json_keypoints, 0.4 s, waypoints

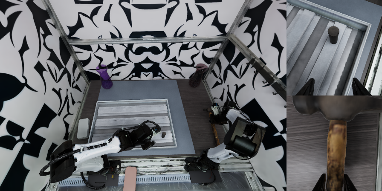R 270 -463 39, 24 -6 -97, -9 -100 4, 25. L 135 11 110, 27 -57 -77, -91 -42 -1, 56. Camera -101 72 880, 60 -2 -80, -3 -100 0
{"right": {"points": [241.3, -455.6, 155.4, 272.5, -440.4, 38.3, 268.4, -485.5, 40.2]}, "left": {"points": [103.1, 80.2, 202.6, 101.0, -4.3, 109.4, 169.7, 27.0, 110.0]}}

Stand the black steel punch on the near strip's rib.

{"right": {"points": [241.9, -456.8, 141.3, 271.3, -452.4, 24.6, 269.2, -472.3, 25.0]}, "left": {"points": [103.1, 80.2, 202.5, 100.6, -4.4, 109.3, 169.9, 27.2, 109.9]}}
